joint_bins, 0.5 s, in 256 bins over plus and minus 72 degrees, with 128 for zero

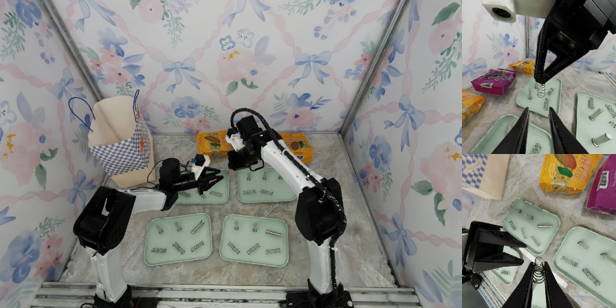R joints 24 116 109 -55 -18 5, 429 -52 180, 27 47 -84, 45 -83 -32, 16. L joints -22 114 59 42 48 6, 412 2 148, 31 -94 -15, -94 -33 8, 30. Camera -103 -56 878, 64 1 -76, -3 -100 -3

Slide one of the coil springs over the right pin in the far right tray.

112 124 118 131 126 133 0 132 120 129 107 129 142 85
